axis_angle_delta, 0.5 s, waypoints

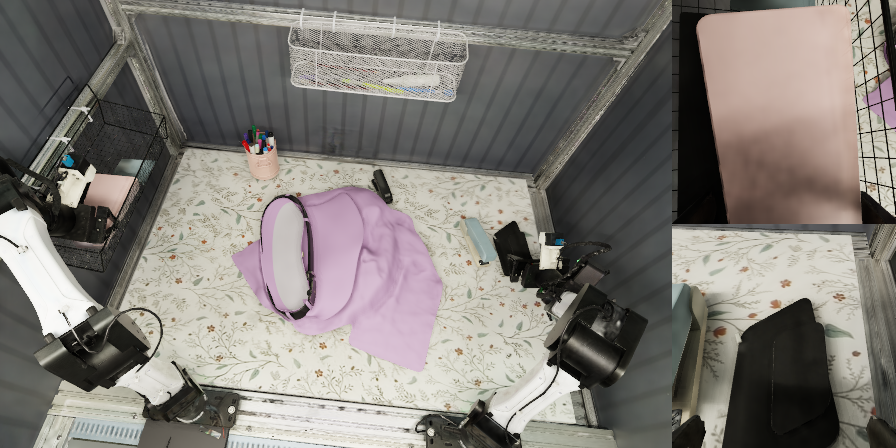R 430 -477 59, 84 14 -52, 14 -99 -3, 93. L 275 500 308, 52 -2 -86, -7 -100 -1, 78. Camera -97 4 971, 53 3 -85, 10 -100 3

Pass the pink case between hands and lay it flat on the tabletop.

right position: 0.3 0.3 1.8; rotation: -0.33 -0.73 0.60 2.7; gripper: 9.4
left position: 0.0 0.3 0.3; rotation: 0.70 0.16 0.69 2.9; gripper: 7.8
